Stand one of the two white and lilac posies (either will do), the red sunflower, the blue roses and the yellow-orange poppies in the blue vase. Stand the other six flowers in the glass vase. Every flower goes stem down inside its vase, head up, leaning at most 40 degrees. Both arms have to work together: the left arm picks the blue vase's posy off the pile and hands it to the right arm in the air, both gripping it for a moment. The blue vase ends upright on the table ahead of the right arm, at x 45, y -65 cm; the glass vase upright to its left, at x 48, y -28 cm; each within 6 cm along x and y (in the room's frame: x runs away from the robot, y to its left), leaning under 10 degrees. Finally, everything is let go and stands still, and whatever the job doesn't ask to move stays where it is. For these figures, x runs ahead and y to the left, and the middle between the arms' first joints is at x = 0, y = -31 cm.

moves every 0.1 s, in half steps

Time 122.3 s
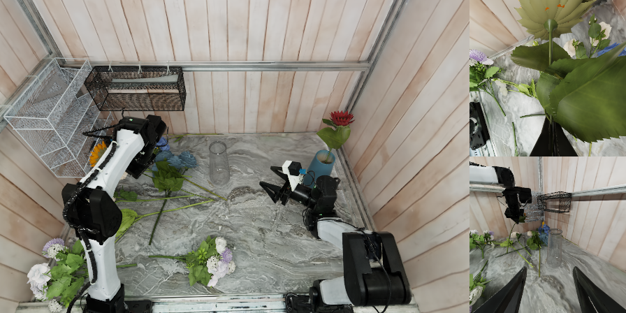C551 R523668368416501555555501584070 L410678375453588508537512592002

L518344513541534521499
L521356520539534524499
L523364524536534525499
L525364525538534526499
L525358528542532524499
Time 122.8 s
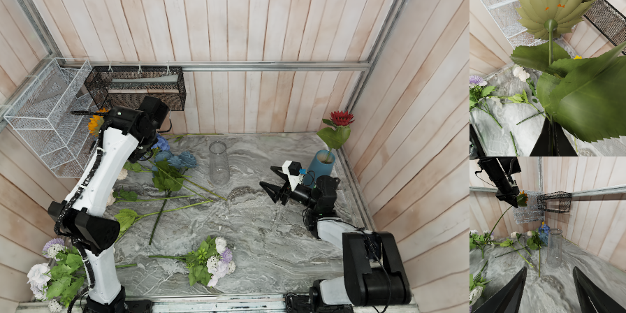C551 R523668368416501555555501584070 L418649378452577542559493581002

L529358530543532522499
L533356535546532521499
L537364542547532522499
L541376547547532522499
L548386556547532522499
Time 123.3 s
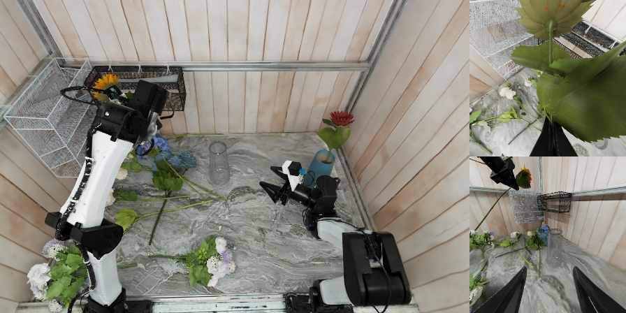C551 R523668368416501555555501584070 L426627384458560568577483562002

L553378559552532518499
L558376562555532518499
L565376566557532514499
L570380572558534513499
L576382578559534511499
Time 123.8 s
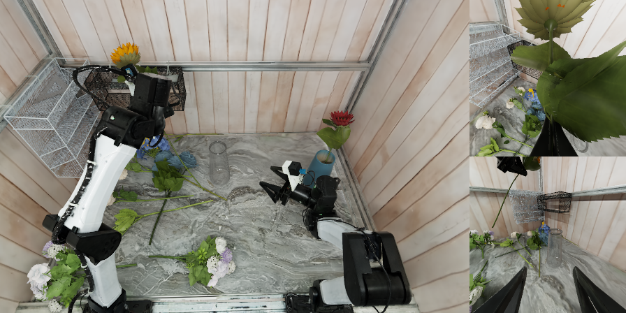C551 R523668368416501555555501584070 L438613394470538587590481540002

L579386573557536510499
L582388565559536508499
L569412555549530505499
L574422548548530506499
L578416542551534506499
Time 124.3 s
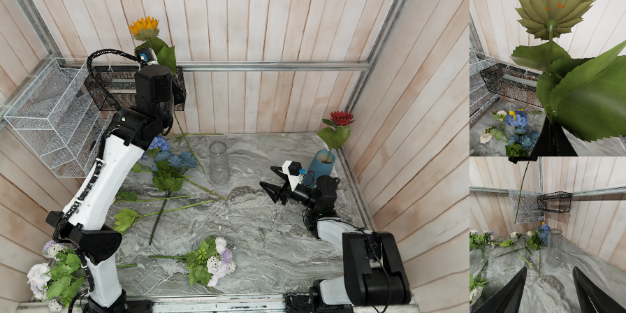C551 R523668368416501555555501584070 L449602403485516597596481518002

L586416532555538506499
L589412520559542508499
L585412504561542508499
L578396485565544505499
L568384467570544501499
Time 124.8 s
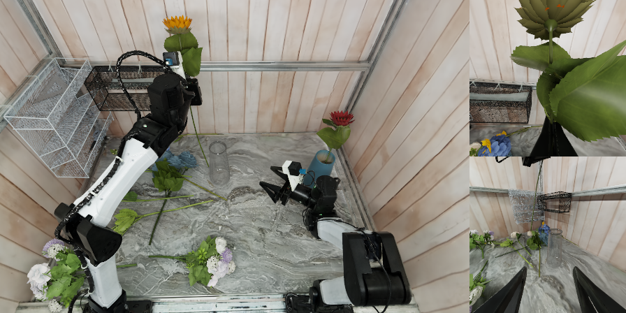C551 R523668368416501555555501584070 L463604410505502600599489496002

L560372453574544499499
L541376450564534495499
L535384448561532496499
L532396449559530497499
L530410448556528497499
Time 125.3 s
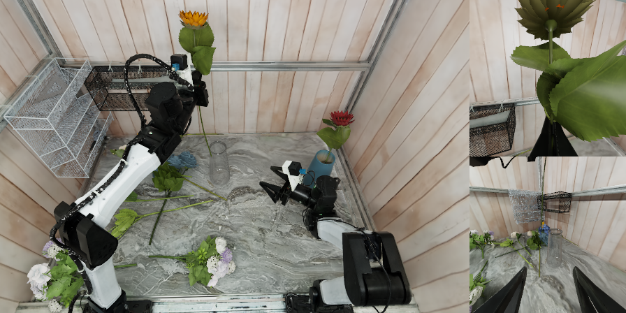C551 R523668368416501555555501584070 L472598409525483595596495474002

L520414453548522495499
L515416453545520495499
L511416453544518494499
L513426454544518494499
L513432454543518496499
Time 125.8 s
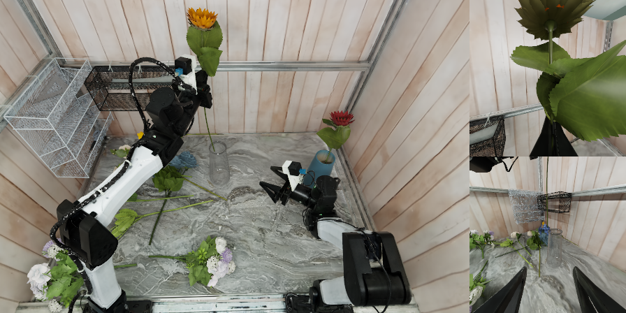C551 R523668368416501555555501584070 L478596407536472589593501462002

L513434454543518496499
L511434455540518497499
L504436460534514495499
L499440464530510493499
L494446468528506494499
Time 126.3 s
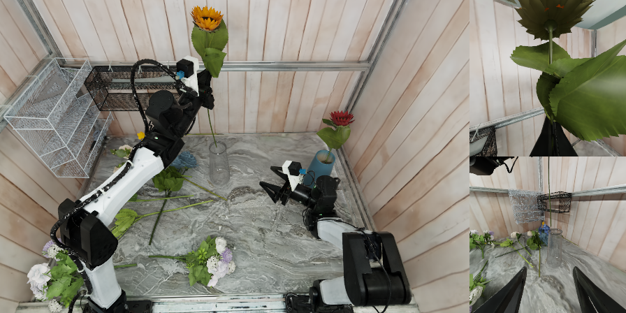C551 R523668368416501555555501584070 L481594404543466584590505456002

L492448471526504493499
L491452473525504494499
L491454473523502493499
L490456475520502494499
L488458478519500493499
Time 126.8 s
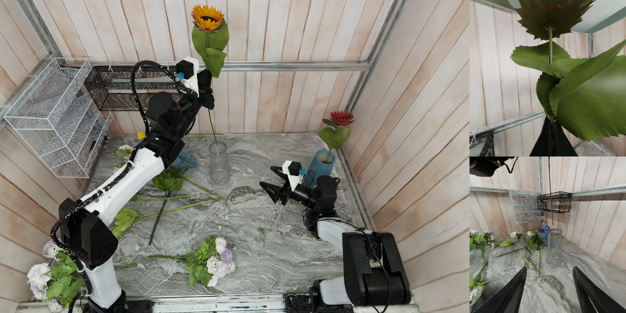C551 R523668368416501555555501584070 L482593403544463582589507455002

L489458479516500493499
L489464484513500494499
L490476489508500495499
L494486494
L497498501
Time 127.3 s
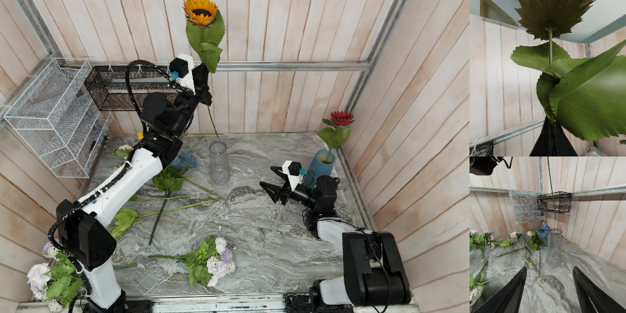C551 R523668368416501555555501584070 L480586400543454578589507455002

L501506503
L502508504
L502508504
L502508504
L502508504
L502508504
L502508504
L502508504
L502506504
L515532498500496507507
L527558491504492512500
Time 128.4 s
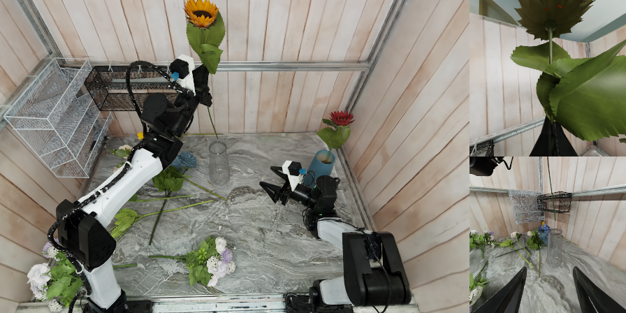C551 R523668368416501555555501584070 L480588401543455578589508455002

L535574486509490515500
L530568486513492510500
L516552486517492503500
L503546492517494499500
L499550497515494495500
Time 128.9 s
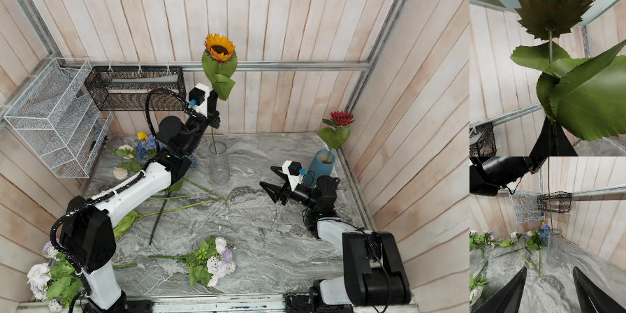C551 R523668368416501555555501584070 L485608400545460580589516458002

L505560503512496496500
L511568509508496498500
L522582521501496506500
L530594528495496511500
L536596529492496516500
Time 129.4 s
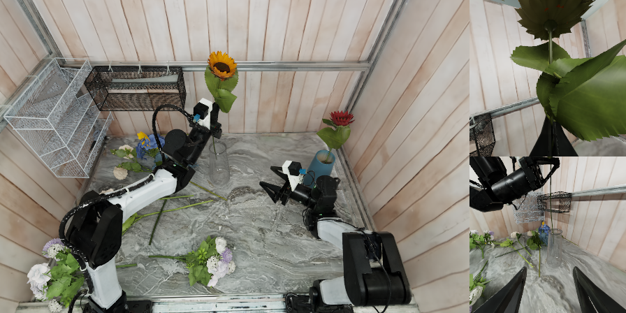C551 R523668368416501555555501584070 L486620402545461580589518459002

L540596530490496520500
L542600531489496521500
L544604532488496523500
L541606533485496524500
L538596531486498522500
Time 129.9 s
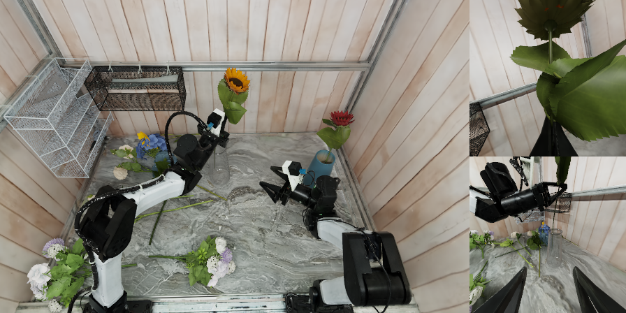C551 R523668368416501555555501584070 L491634406548471583587525458002

L533580526488498519500
L526556519493498512500
L525544516495498511500
L525536516497498508500
L524536518497498508500
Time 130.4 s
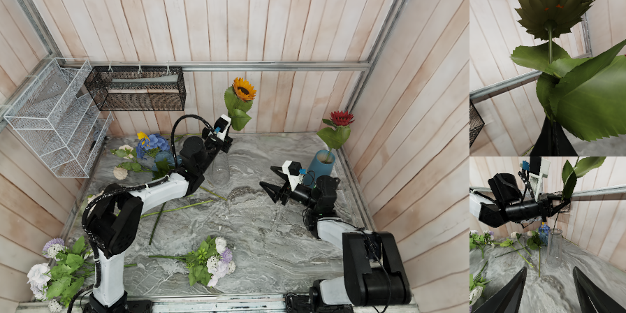C551 R523668368416501555555501584070 L495644408550480584585530457002

L523536517497498508500
L521534515496498507500
L521530515497498508500
L521532515497498508500
L520534517497496508500
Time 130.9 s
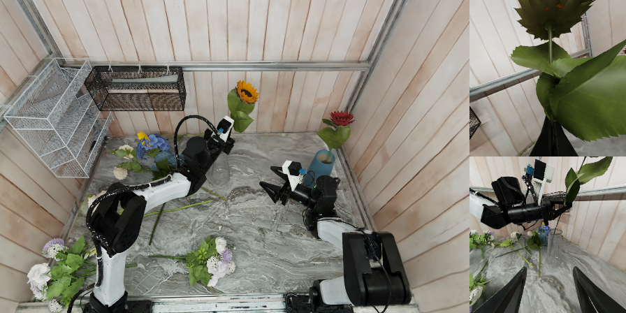C551 R523668368416501555555501584070 L496647409550483585584532456002

L518532513499496506500
L516526512499498506500
L514520511
L511518512
L511518512
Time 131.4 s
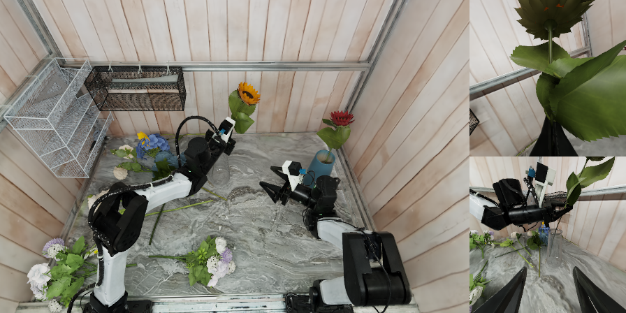C551 R523668368416501555555501584070 L497649410550484585584532456002

L511518512
L511516509
L507510504
L504500500
L503492499
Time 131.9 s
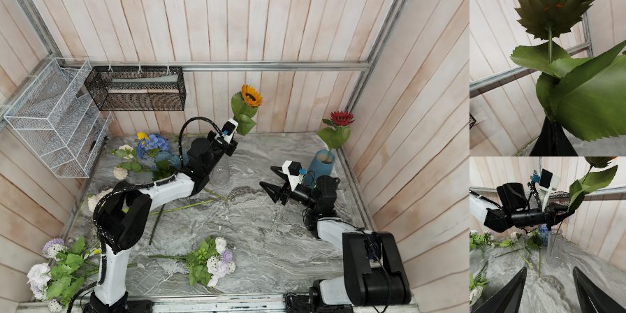C551 R523668368416501555555501584070 L498652411550486585583534456002

L500492500
hold
hold
hold
L501500498499500497525
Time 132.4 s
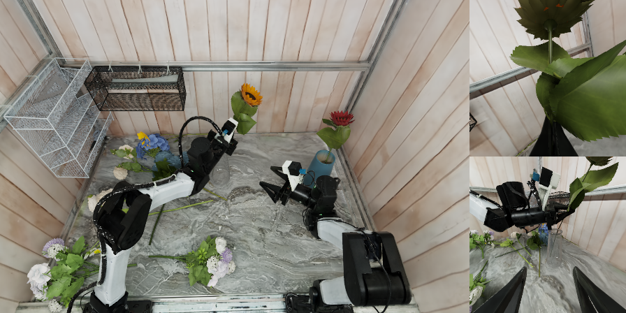C551 R523668368416501555555501584070 L498651411550486585583534457002

L501500498499500497524
L500500500501500498514
hold
hold
hold
